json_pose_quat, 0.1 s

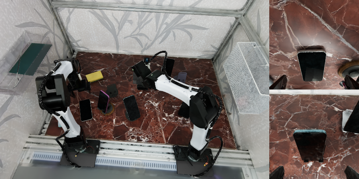R 390 -21 169, 70 2 -72, 2 -100 0, 90. L 291 360 83, -11 -10 -99, 33 -94 5, 91. Camera -179 12 898, 55 3 -84, 7 -100 1
{"right": {"position": [0.390, -0.021, 0.169], "rotation": [0.006, -0.927, -0.010, -0.375], "gripper": 0.090}, "left": {"position": [0.291, 0.360, 0.083], "rotation": [0.039, 0.983, 0.167, -0.065], "gripper": 0.091}}

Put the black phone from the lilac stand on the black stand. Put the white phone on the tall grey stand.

{"right": {"rotation": [0.005, -0.927, -0.010, -0.375], "gripper": 0.091}, "left": {"position": [0.274, 0.360, 0.086], "rotation": [0.023, 0.978, 0.175, -0.109]}}
